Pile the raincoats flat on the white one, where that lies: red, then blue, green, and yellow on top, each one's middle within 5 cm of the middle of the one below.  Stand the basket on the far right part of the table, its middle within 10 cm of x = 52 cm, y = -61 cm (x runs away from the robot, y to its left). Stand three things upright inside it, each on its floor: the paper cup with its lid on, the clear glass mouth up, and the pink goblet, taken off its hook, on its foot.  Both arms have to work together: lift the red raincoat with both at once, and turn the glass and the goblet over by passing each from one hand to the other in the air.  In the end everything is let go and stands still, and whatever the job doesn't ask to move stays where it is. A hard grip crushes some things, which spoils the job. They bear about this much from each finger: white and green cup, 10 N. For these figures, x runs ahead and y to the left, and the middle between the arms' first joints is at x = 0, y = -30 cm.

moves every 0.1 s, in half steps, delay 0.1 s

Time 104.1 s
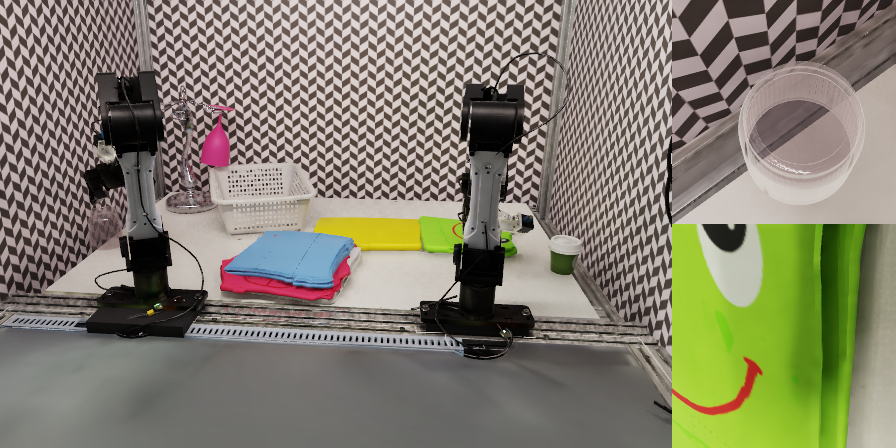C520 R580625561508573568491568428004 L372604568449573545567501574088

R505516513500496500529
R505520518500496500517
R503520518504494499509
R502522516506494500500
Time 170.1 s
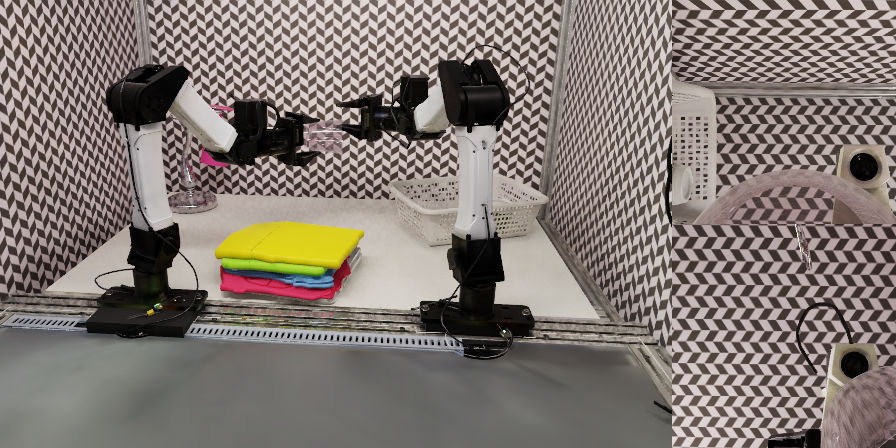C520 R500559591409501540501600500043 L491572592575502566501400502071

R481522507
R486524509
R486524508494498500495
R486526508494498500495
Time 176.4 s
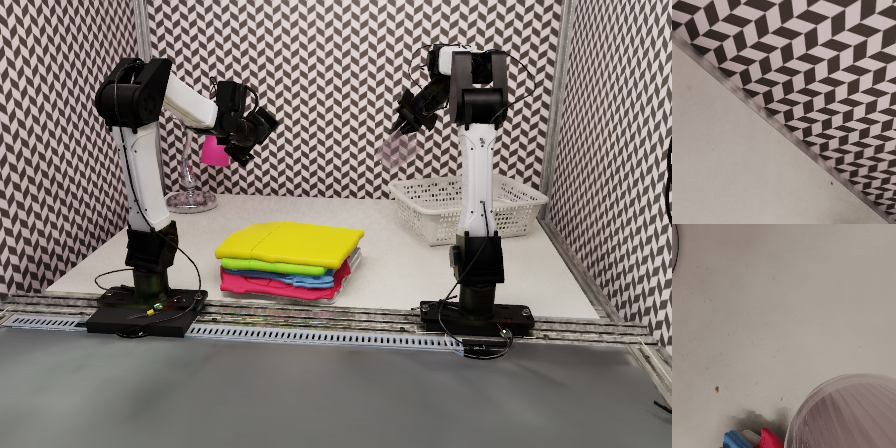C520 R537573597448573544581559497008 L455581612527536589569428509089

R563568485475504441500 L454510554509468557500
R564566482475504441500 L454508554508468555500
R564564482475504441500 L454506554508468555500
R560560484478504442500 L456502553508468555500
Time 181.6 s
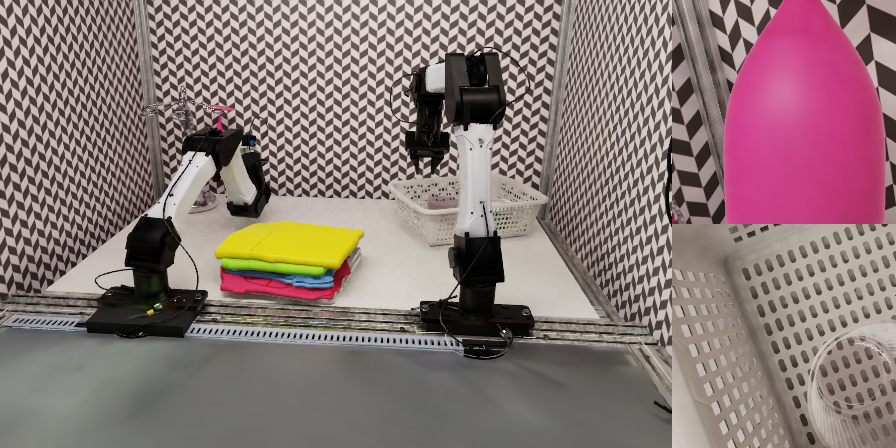C520 R555594593505590542599499490027 L423602653443478579577520561089

R493454494515500499500
R493452494515500499500
R494452496515500499500
R496458495513500499500
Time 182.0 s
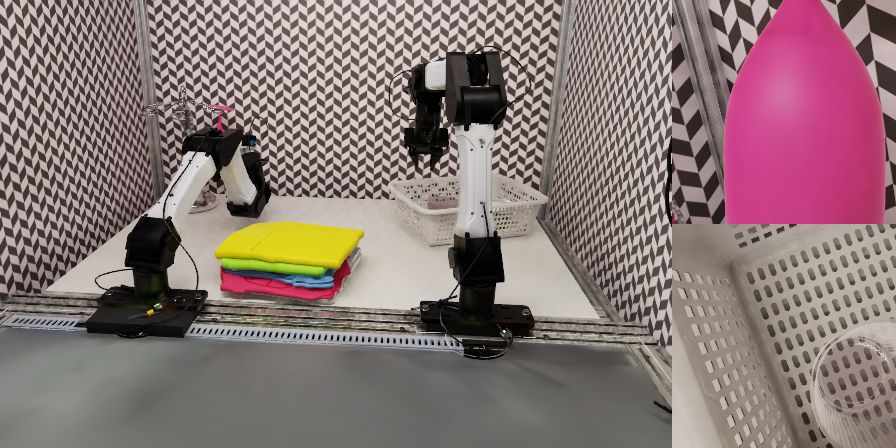C520 R554592592506590544599499490027 L423602653443478579577520561089

R497462499513500499500
R497464499513500499500
R497462499513500499500
R497464499513500499500
R497464499513500499500
R498468501511500500500
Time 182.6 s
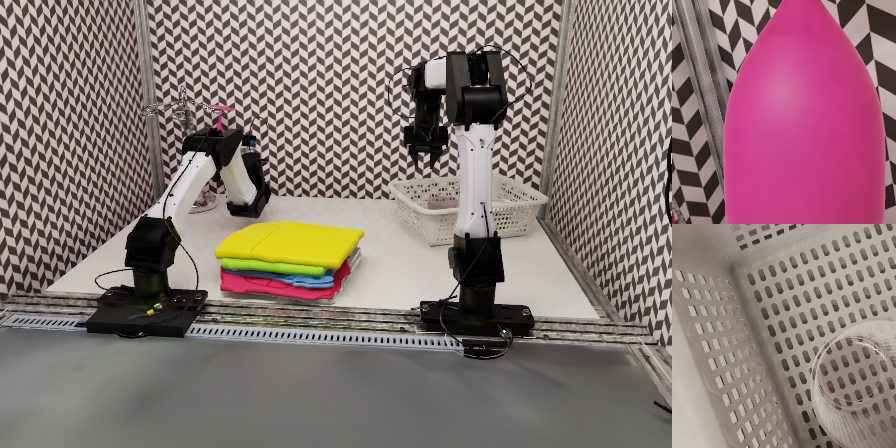C520 R553589592506589546599499489027 L423603653443478579577520561089

R499482503506500500500
R500496504
R500502506
R498502507
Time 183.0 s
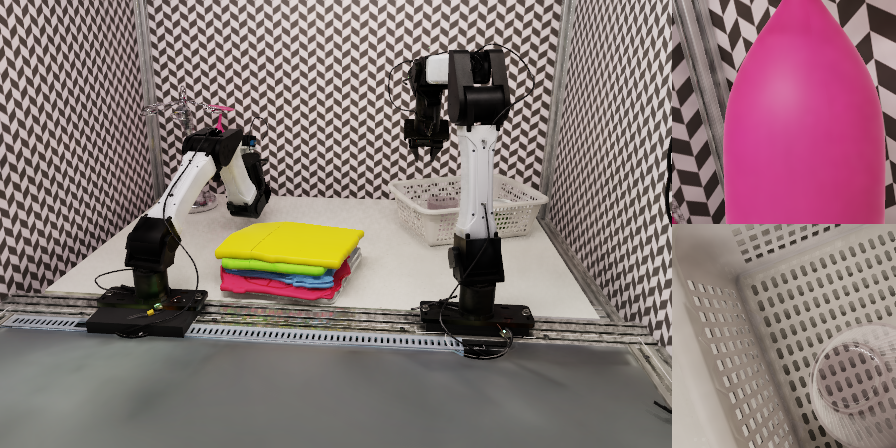C520 R553587591506587548599499489027 L423603653443478579577520561089

R498502505
R500502504
R500502504
R500504504
R500504504
R499504503
R499504503
R501504502
R501504502
R500504500
hold
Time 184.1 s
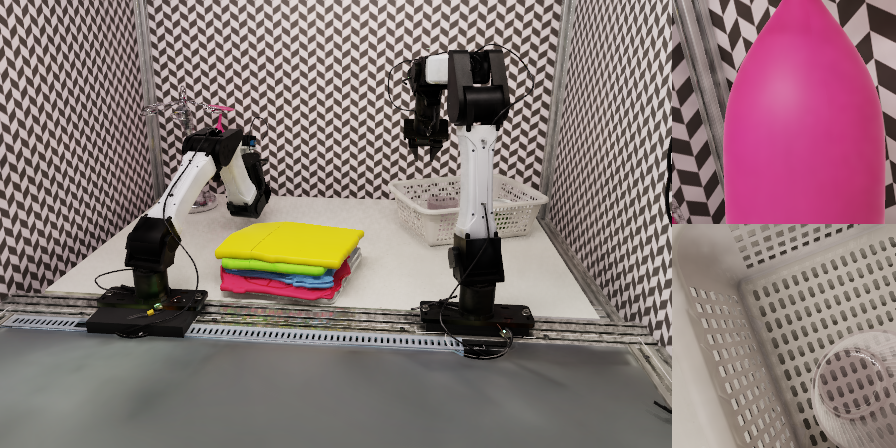C520 R553587592506587548599499489027 L423603653443478579577520561089

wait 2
L486502525503500501500
L470504550505500502500
L460506569507500502500
L449518575
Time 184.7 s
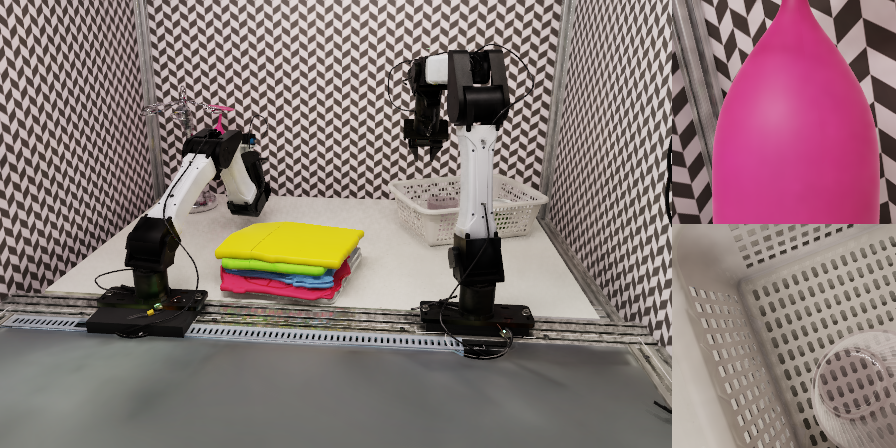C520 R553587592506587548599499489027 L421601658444474578577517561089

L455524566500500504500
L466522562
L474520555
L476518550497504503500
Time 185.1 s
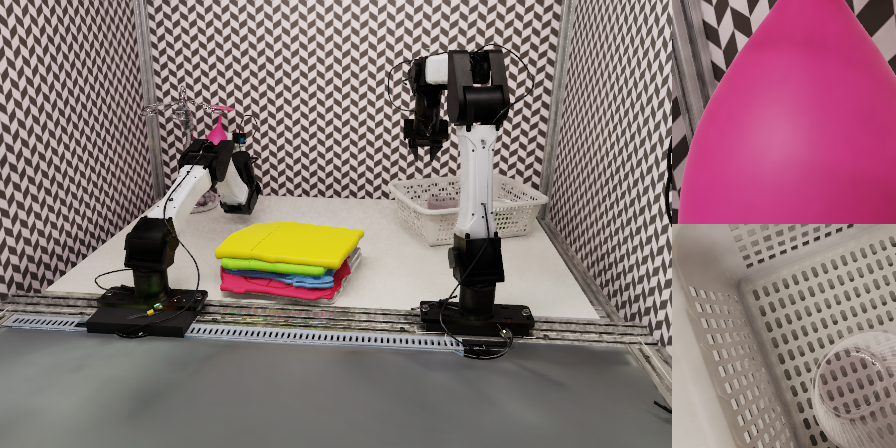C520 R553587592506587548599499489027 L413602668443472577576517562089

L483516534
L489516521
L496518512496502501495
L501514508498500501495
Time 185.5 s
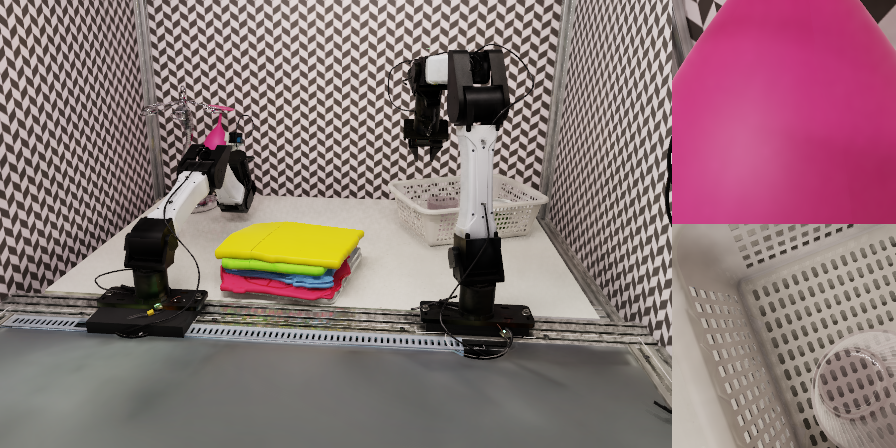C520 R553587592506587548599499489027 L411602671444472578577518561088

L500512506500500500490
L500512504499500498490
L499512503497500499490
L498512501497500499495
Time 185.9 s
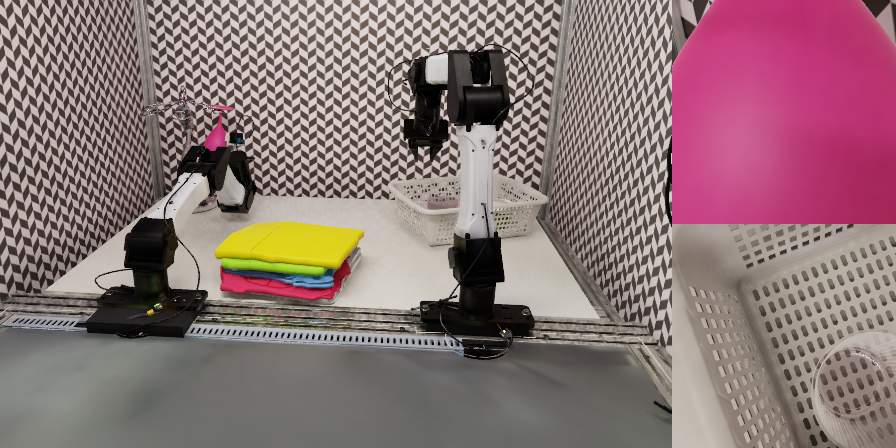C520 R553587592506587548599499489027 L411602672444471578577517561083

L498512501497500499495
L498498501498500501495
L498486501498498501505
L496476500
L494466500
L497466503498498494500
L503468507500500489500
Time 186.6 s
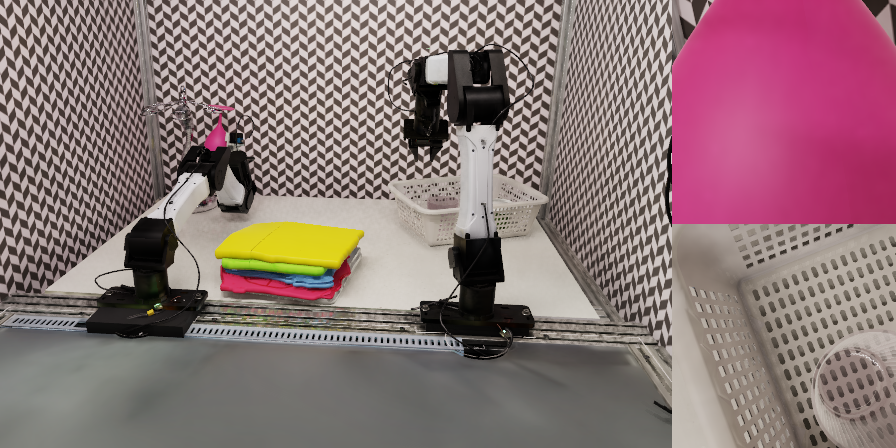C520 R553587592506587548599499489027 L411602672445472578577517561083

L506468511501500487500
L507470512503498484500
L506470511504496483500
L508470510507496485500
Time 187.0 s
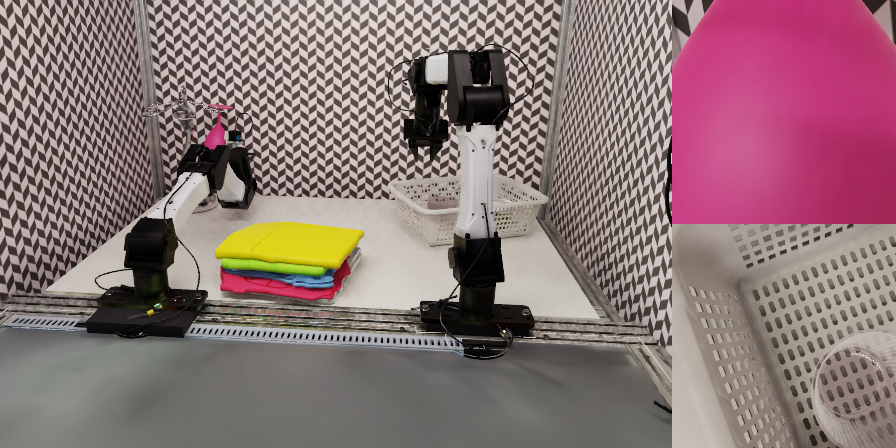C520 R553587592506587548599499489027 L411602675443476579578514561083

L508474503508498488500
L510484498508498493500
L511490496505498496500
L511484494505498496500
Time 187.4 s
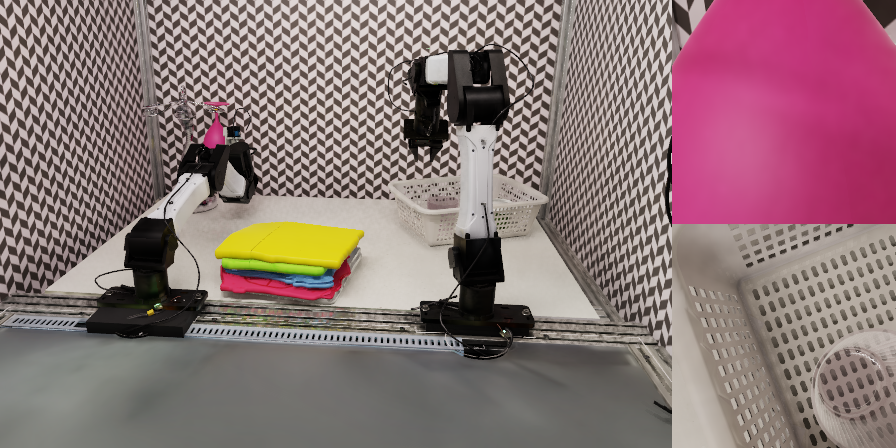C520 R553587592506587548599499489027 L411602676441478578578510562083

L511476494507500497500
L509476495507500497500
L507474495507500497500
L504476494507500497500
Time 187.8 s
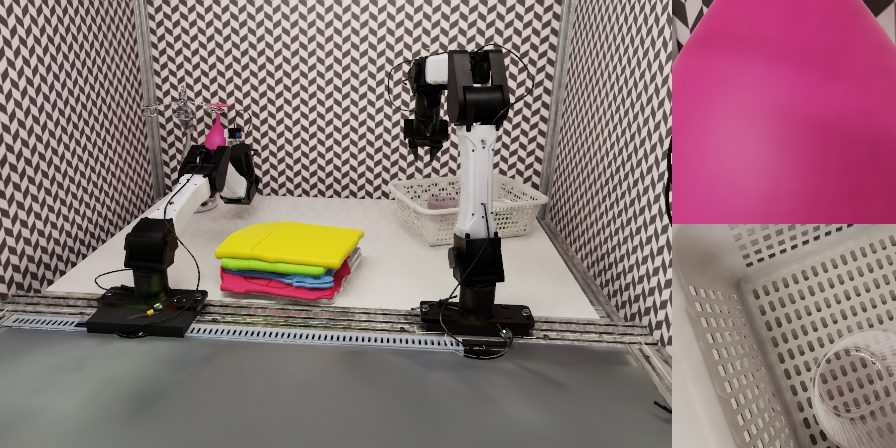C520 R553587592506587548599499489027 L412602676441478578578510562083

L500476496506500498500
L499476496506500500500
L499476496
L499478496
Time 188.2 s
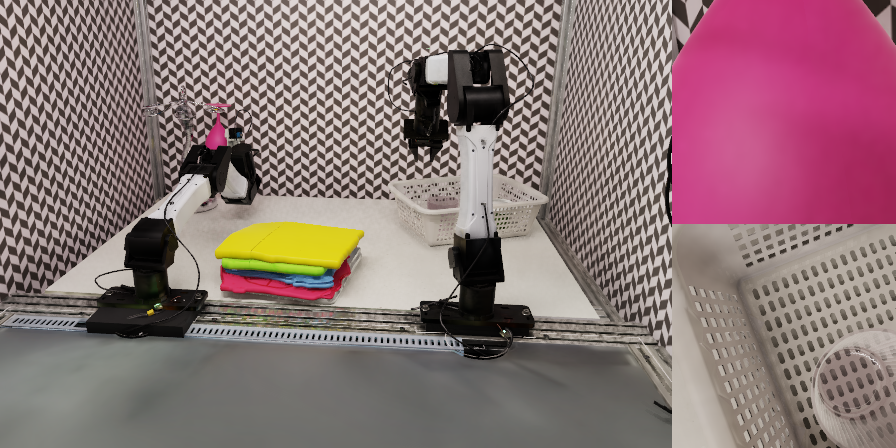C520 R553587592506587548599499489027 L412602675441477578578508562083

L499480498
L499484498
L500486500
L500486500
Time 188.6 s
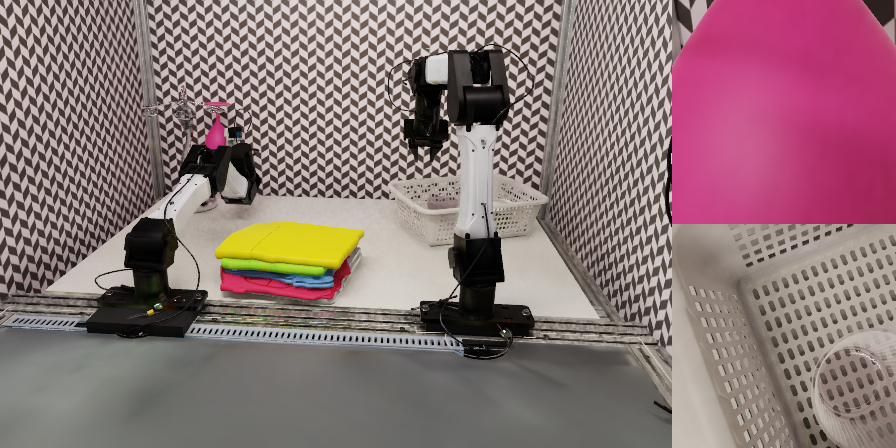C520 R553587592506587548599499489027 L412601675441477577578507562083

L500490500
L500496500
hold
L501506502
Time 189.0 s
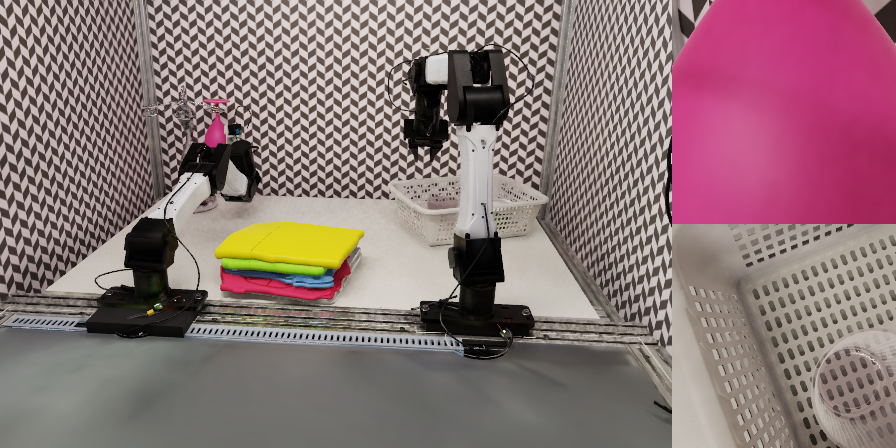C520 R553587592506587548599499489027 L412599675441476577578506562083

L501506502
L501504502
L501504502
L501504502
L501504502
L501504502
L501504502
L500502504
L497502510
L496500512
L495500515
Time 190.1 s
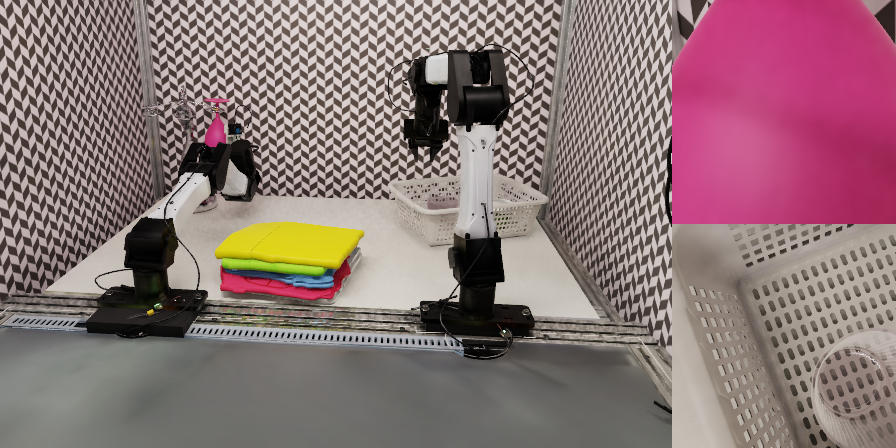C520 R553587592506587548599499489027 L412596676441475577578506562083

L495514515
L496528517494500500500
L495542515492500501500
L496548512490500502500
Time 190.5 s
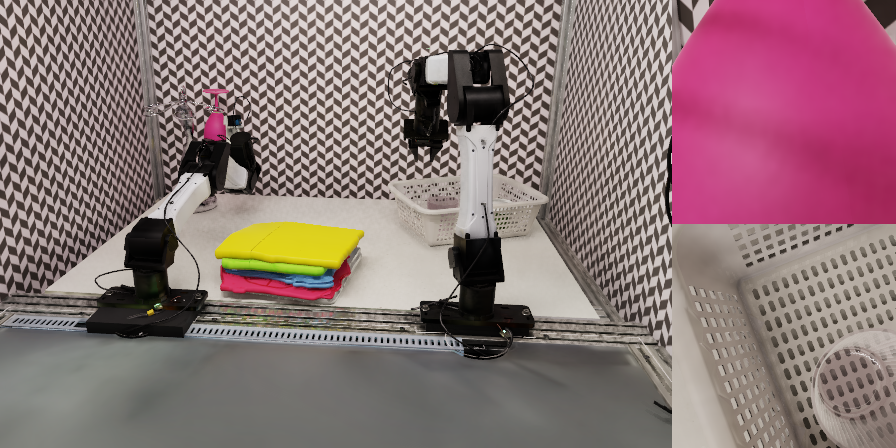C520 R553587592506587548599499489027 L412591677440473576578503563083

L497552510490502502500
L499550509490502502500
L499550509490502502500
L499550509490502502500
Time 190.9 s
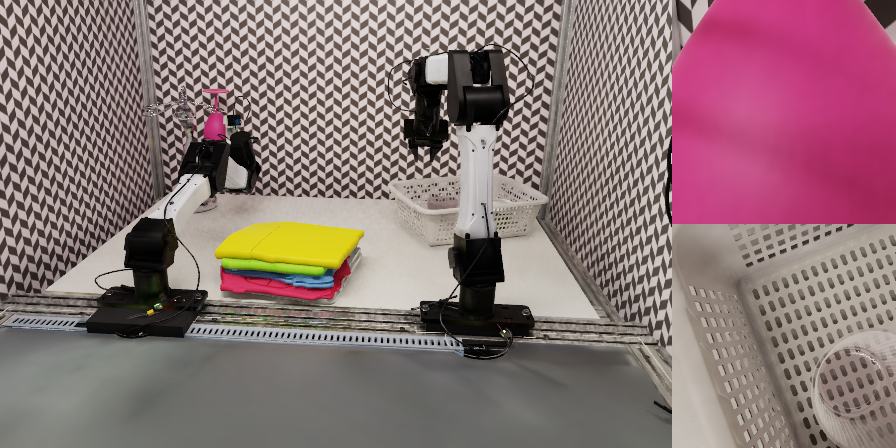C520 R553587592506587548599499489027 L412592677440474576578504563083

L498546507492502501500
L500534504
L499514503
hold
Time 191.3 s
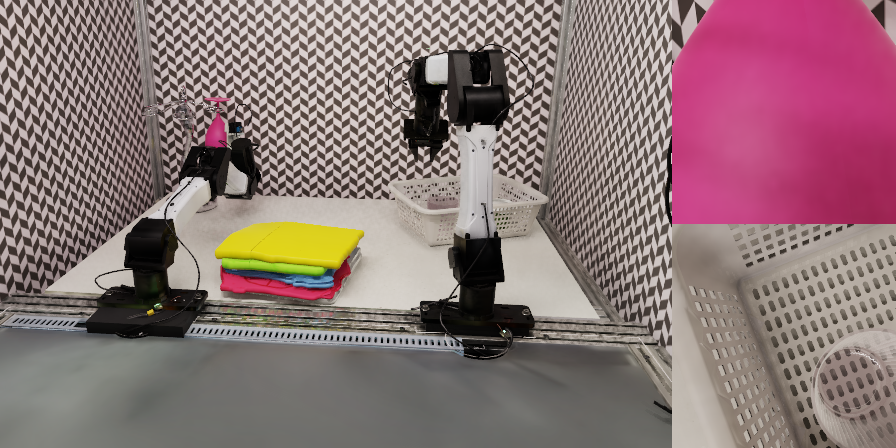C520 R553587592506587548599499489027 L412598678441477578578507562083

L500494500
L500496500
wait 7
L496494500
L490492502
L486492503
L482490503
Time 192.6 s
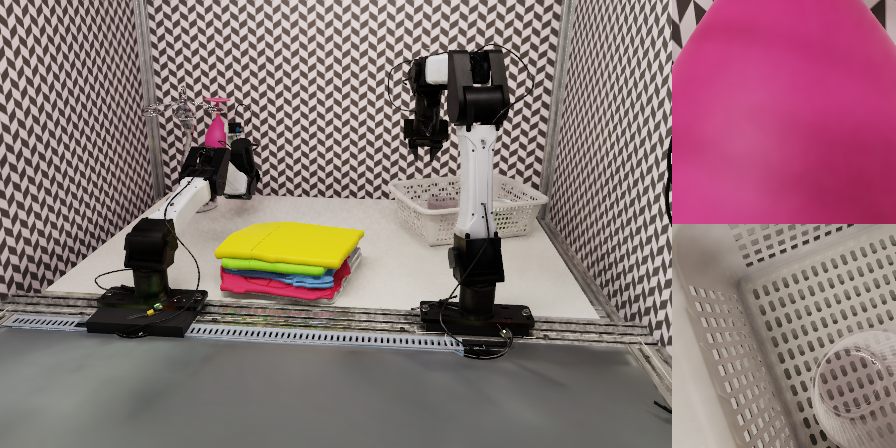C520 R553587592506587548599499489027 L412598678442476578579507561083

L484490502
L489488498
L492488497
L494488496
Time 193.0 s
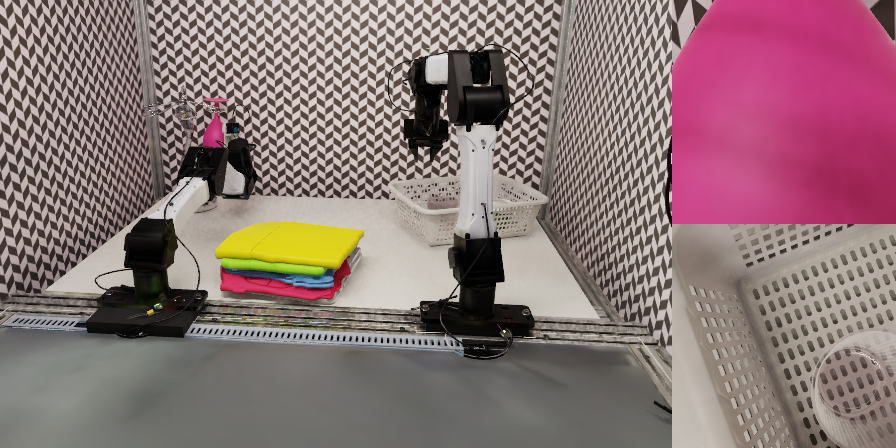C520 R553587592506587548599499489027 L410599679442477578579509561083

L494488496
L494488496
L494488496
L494488496
L495488498
L495486498
L497484497
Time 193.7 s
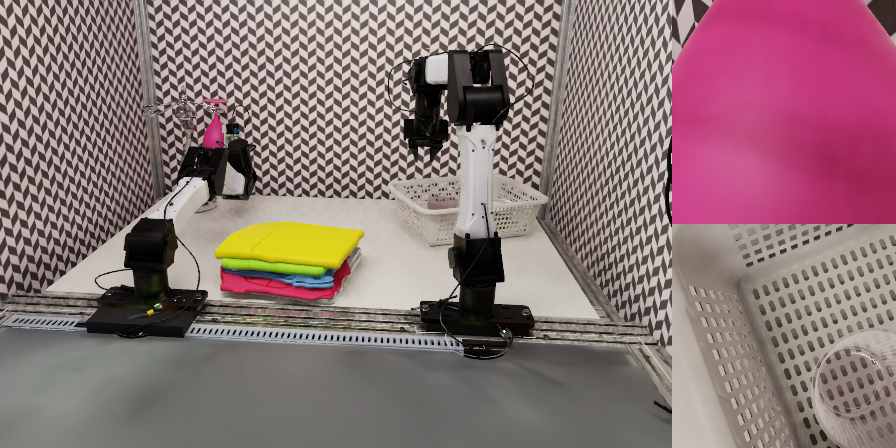C520 R553587592506587548599499489027 L410599679442477579579509561083

L497484497
L497484497
L493482498
L490482497
L487486499
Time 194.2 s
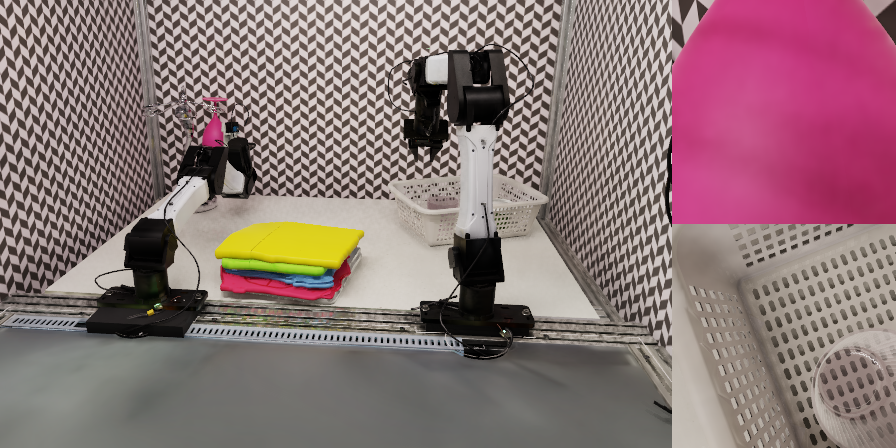C520 R553587592506587548599499489027 L410597679442477578579508561083

L487490499
L491494499
L491494499
L494494500
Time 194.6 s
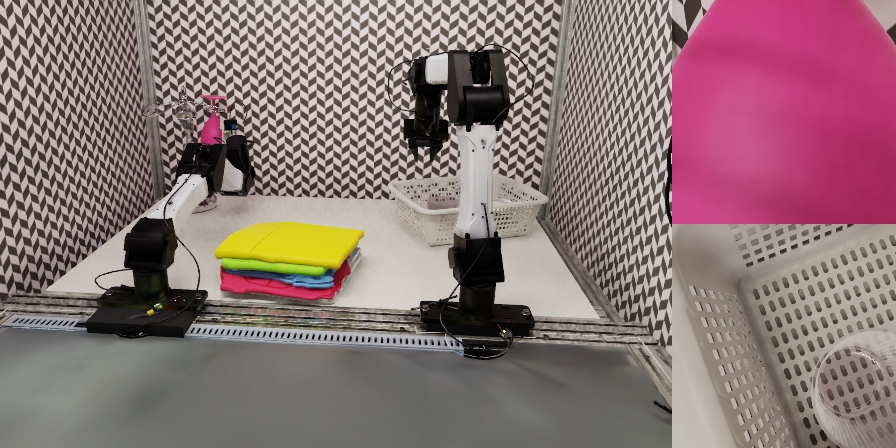C520 R553587592506587548599499489027 L409596678442477578579508561083

L494494500
L494494500
L494494500
L494494500
L496494500
L496494500
L497494497
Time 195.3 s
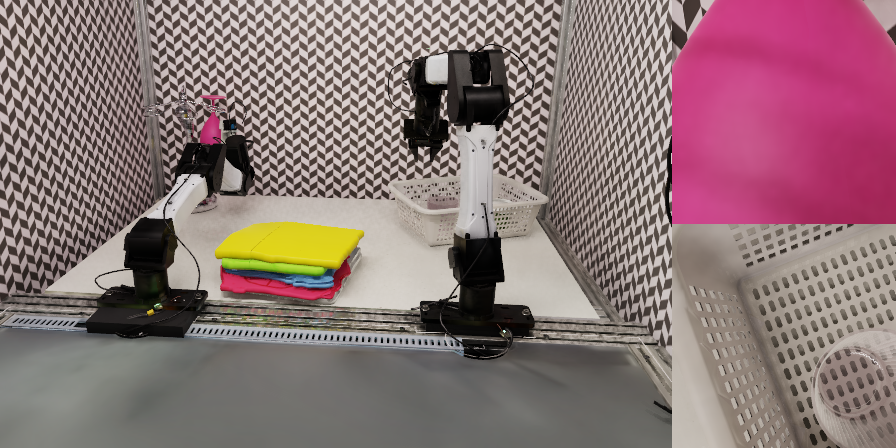C520 R553587592506587548599499489027 L408596679442477578579508561083

L497494497
L497494497
L497496499
L499496498
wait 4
L494496502
L489496504
L484494504
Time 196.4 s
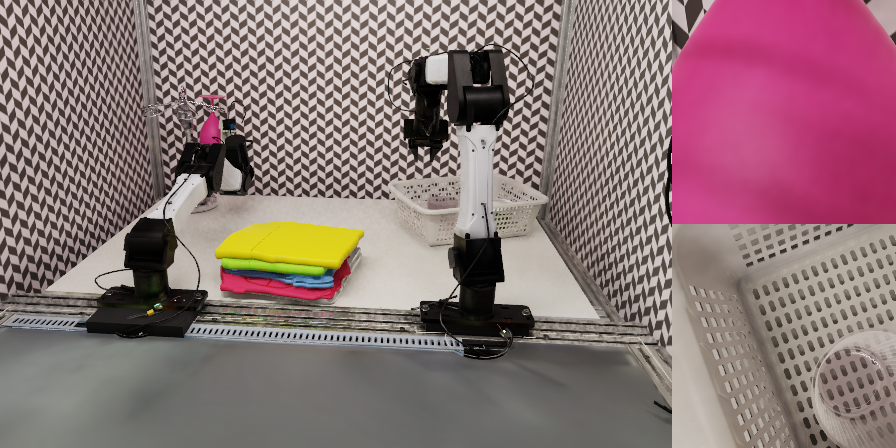C520 R553587592506587548599499489027 L408596679442477578579508561083

L480492503
L480492499504498499500
L483492494
L488490492507500495500
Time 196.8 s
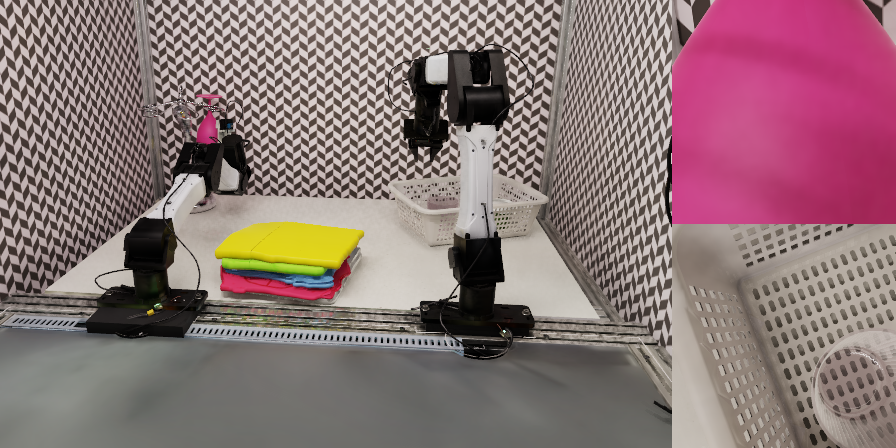C520 R553587592506587548599499489027 L405596679442477578579508561083

L491490488511502494500
L493490488515502490500
L499500492514502491500
L509512495512502491500
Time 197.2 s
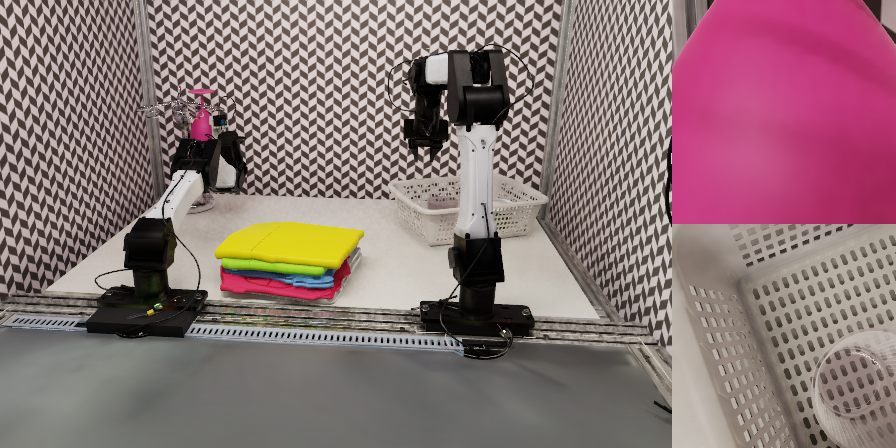C520 R553587592506587548599499489027 L402591677440473575578498562083

L512514491511502489500
L514512491514504491500
L513514489514502491500
L512514491508502493500
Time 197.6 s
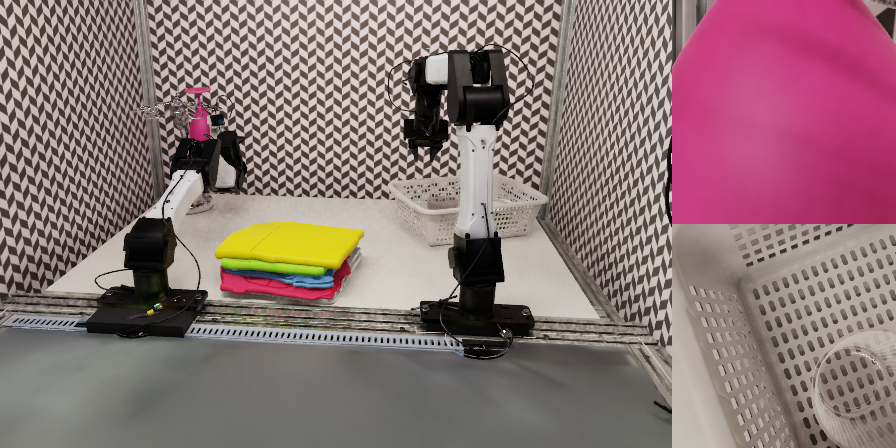C520 R553587592506587548599499489027 L402590676440471574579492561083

L512516493505502496500
L513518495
L514514497
L515516499
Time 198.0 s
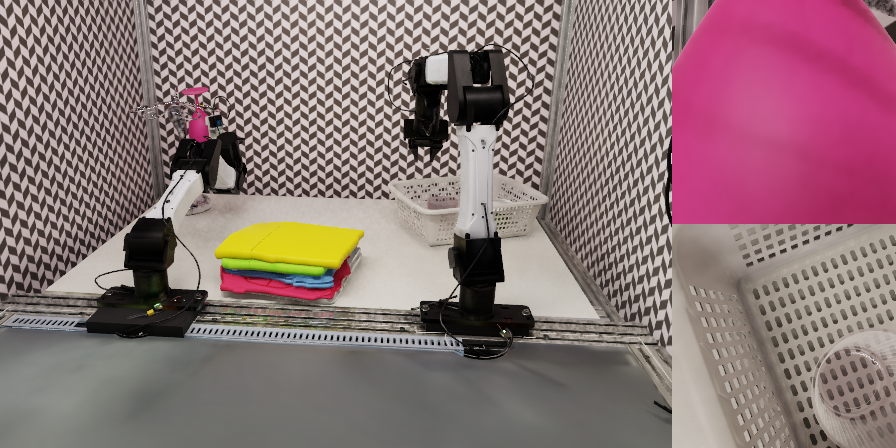C520 R553587592506587548599499489027 L402590675439470574579489560083

L515516499
L511516500
L508514499
L507514502
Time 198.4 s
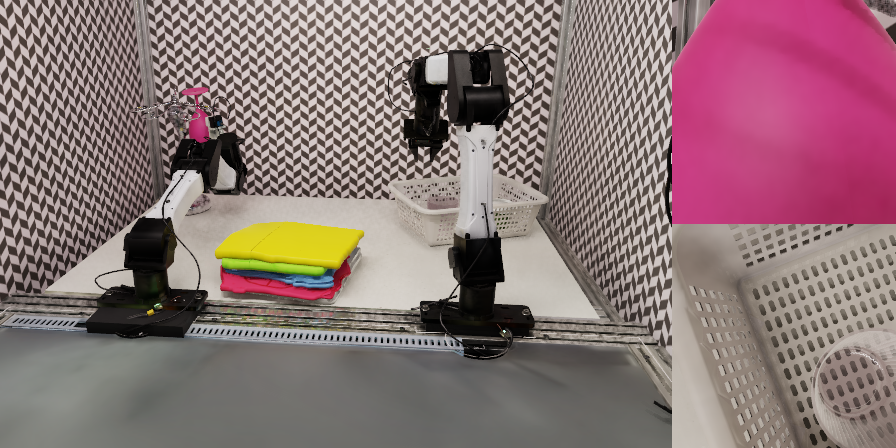C520 R553587592506587548599499489027 L402590675439470574579488560083

L504514500
L501512502
L499512503
L499512503
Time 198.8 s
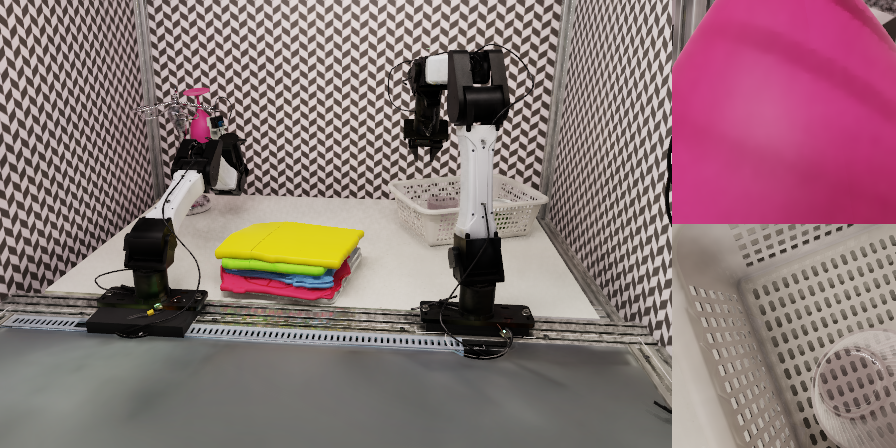C520 R553587592506587548599499489027 L403591675439470574579488560083

L499512503
L499510503
L499510503
L499510503
L501510502
L501510502
L501510502
L501510502
L501510502
L501510502
L499510503
L501508502
L501508502
L501506502
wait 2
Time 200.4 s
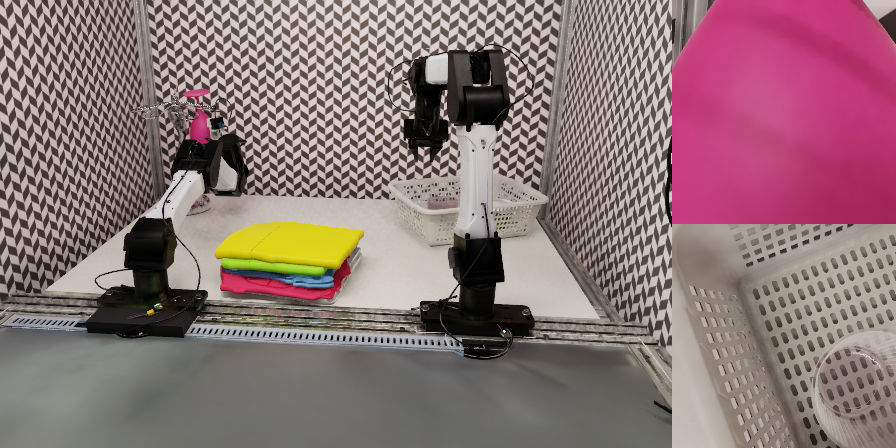C520 R553587592506587548599499489027 L403592675439471574579488561083

hold
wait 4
R482492505512496510500 L501504504495500504500
R463482510523490521500 L502512506492500507500
R446468516534488532500 L502518510486498509500
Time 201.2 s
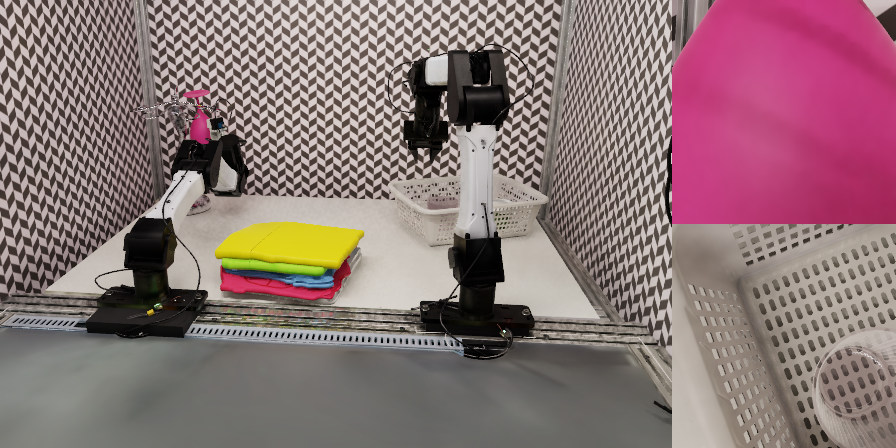C520 R552590591504588547600501490027 L403592675439471574579489561083

R435436527546486538500 L501524513483498513500
R429418533554486541500 L499522515482500513500
R425418535556484541500 L498520518482500513500
R424420535555484543505 L501514519486502514500
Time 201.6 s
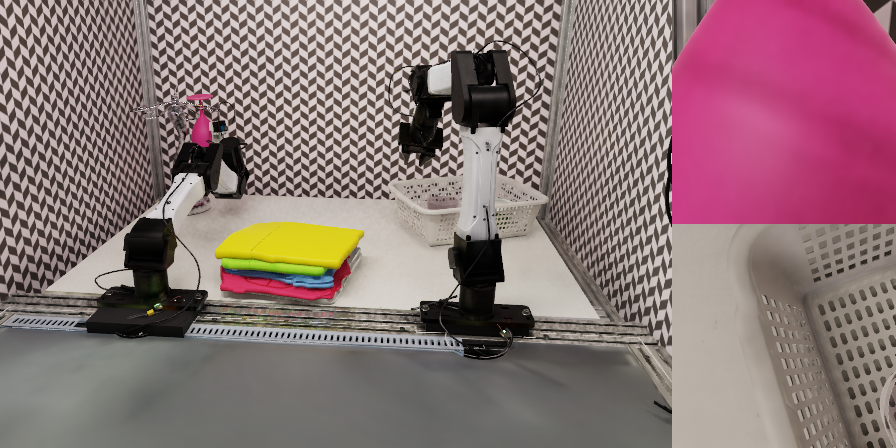C520 R544588593487579561598518498027 L403596676439474575578497562083

R424420535555484543505 L501510519488502513500
R425416535555484543500 L504508511489502511500
R425410533558484545500 L510506505490502508500
R425404533559484544500 L515500501492502507500
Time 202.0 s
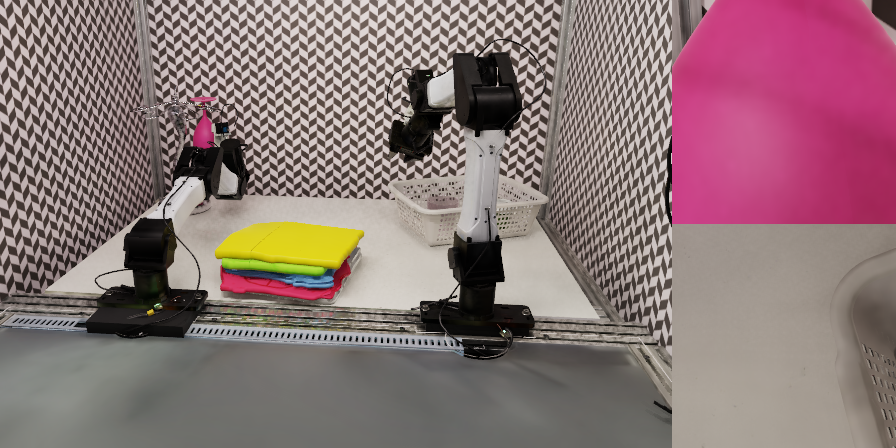C520 R535586596470563571593535508032 L403598678440475576578502563083

R426400530560484546500 L521500499494502507500
R428394530560484546500 L520498497494502507500
R429390527560484546500 L526496495494502507500
R430392524560484546506 L531494492494502507500
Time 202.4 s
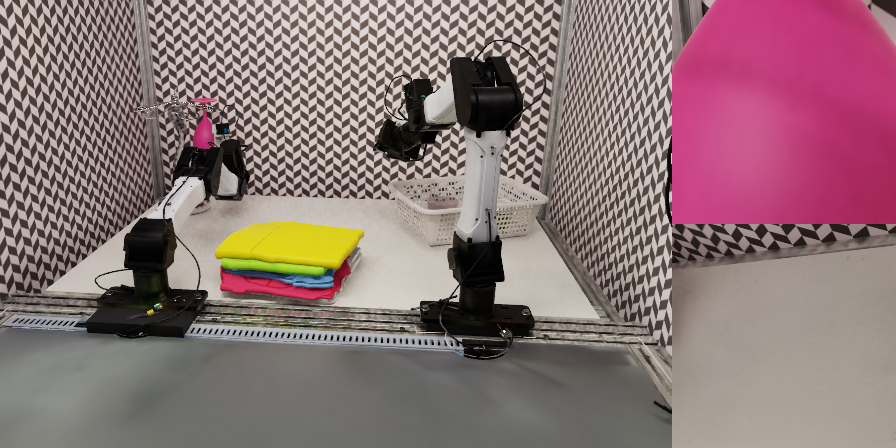C520 R527582599457544579586547520032 L403599678439476575577504563083

R429400522560484546506 L538486494496504506500
R431414520556484545500 L543478494497504508500
R434418517553484544500 L543472494497506508500
R438412513552484542500 L543470494497506508500
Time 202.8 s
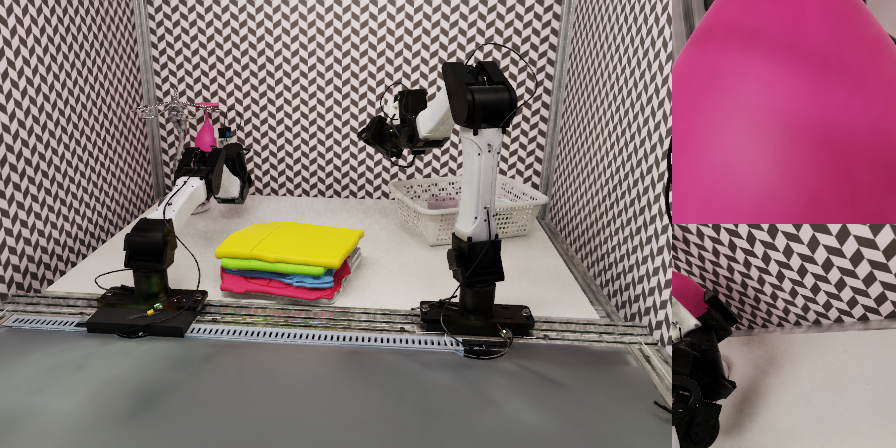C520 R516575603445515582572558537037 L405602676438477575576505564083

R449410506551486538500 L542468497497506508500
R458416501547488534500 L540466498495506508500
R473426495537492524500 L537466501495506508500
R476434494532492522500 L537466501495506508500
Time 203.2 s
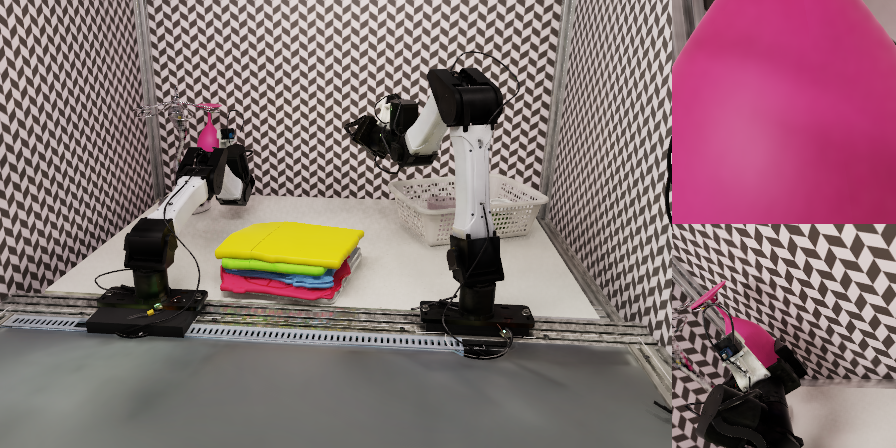C520 R509570605440495580562561550037 L406602675438477575576505565083

R479436495529492521500 L537466503495508508500
R478444498527492520500 L539466502495508508500
R476448498526492518500 L541466501495508508500
R477442496526494518500 L541466501495508508500
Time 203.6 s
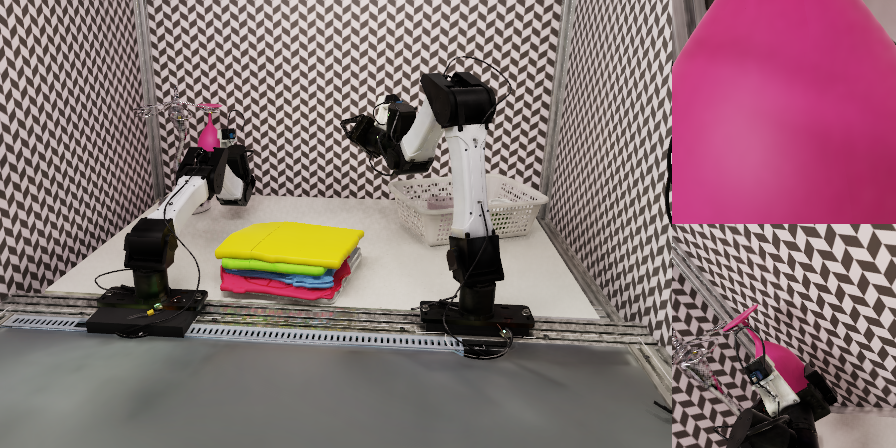C520 R506568606439485578557561555037 L407602675438476575576505565083

R477438496528494517500 L541466501495508508500
R483442494525494516500 L539466502495508508500
R490450495519496512500 L537466503495508508500
R493456494516498509500 L536466504495508508500
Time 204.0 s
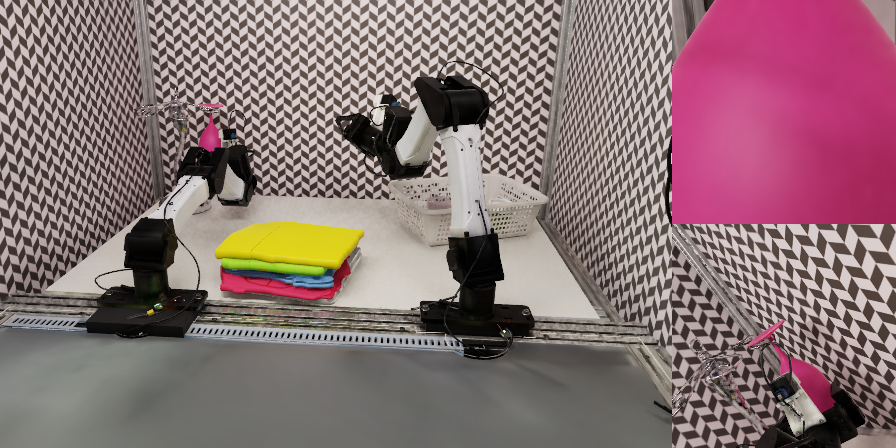C520 R504566606438478576552560560037 L408602674438476574576505565083

R496458495514498508500 L536466504495508508500
R494460496514498508500 L532468505497508508500
R494462496513498506500 L524470506498506505500
R494470496510498505500 L512476504501506504500
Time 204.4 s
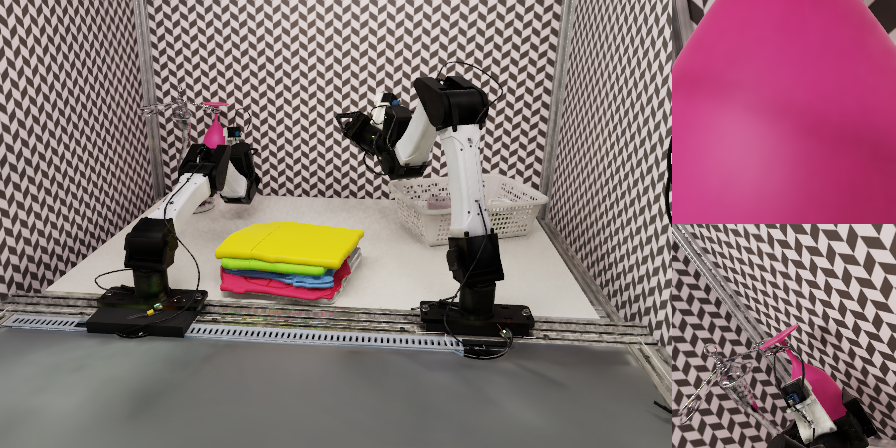C520 R504563606439474574551559563037 L412600675440477577577510563083

R497484497505500502500 L499486503
R499496498 L492494501
L492500501
L492500501
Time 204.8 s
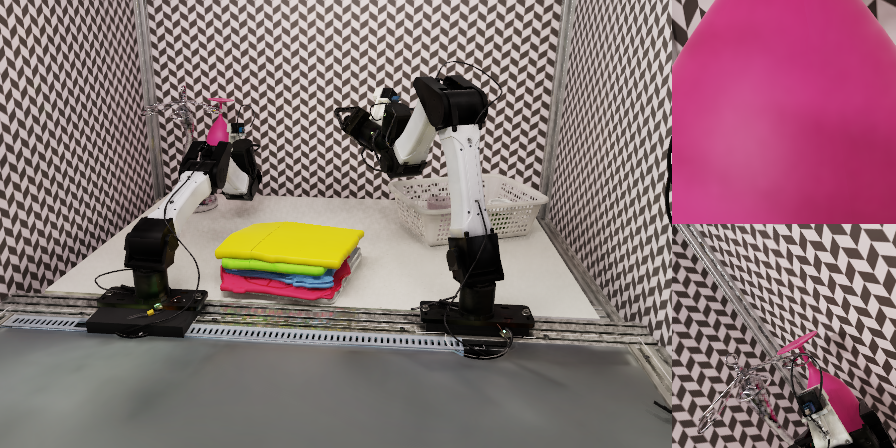C520 R503560605439471573550558565037 L413598675442477578578511562083

L491500499
L491500499
L493502498
L493502498
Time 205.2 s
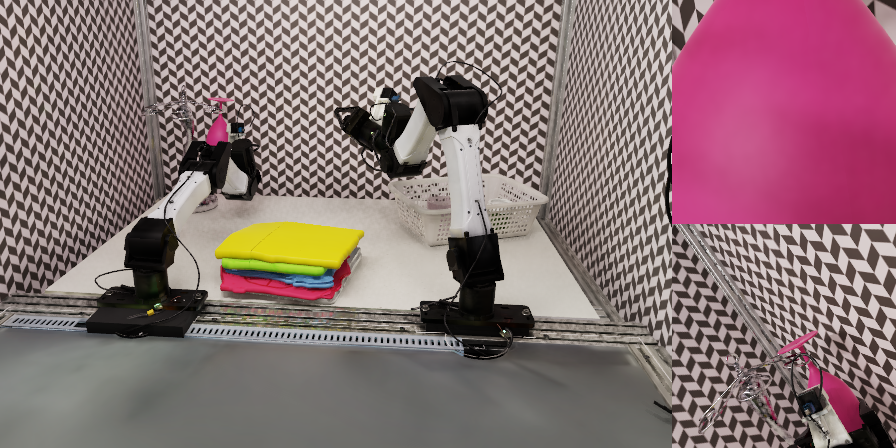C520 R503560605439471573550558565037 L413598675443476578578512561083

L495502498
L495502498
L495502498
L495502498
L497502497
L497502497
L497504497
L497504499
